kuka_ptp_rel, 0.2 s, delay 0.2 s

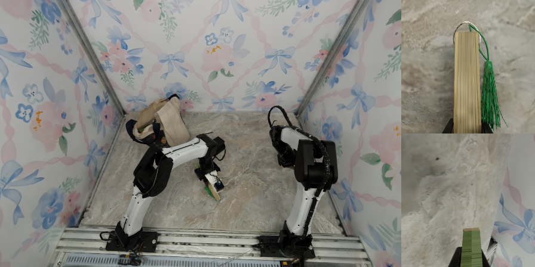R joints -2 119 83 -68 39 8, 326 -425 63, -22 -62 -75, -1 -77 64, 12. L joints -44 128 100 -71 17 107, 242 -5 47, -32 -12 -94, -49 87 6, 24. Camera -94 2 850, 62 4 -78, 3 -100 -3

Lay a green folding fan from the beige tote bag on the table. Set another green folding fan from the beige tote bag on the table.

R: PTP_REL {A1 0.10, A2 0.56, A3 -0.94, A4 0.26, A5 -0.01, A6 0.16}
R: GRIP(0.0)
L: PTP_REL {A1 0.04, A2 0.54, A3 -1.25, A4 0.27, A5 0.00, A6 0.01}
L: GRIP(7.6)
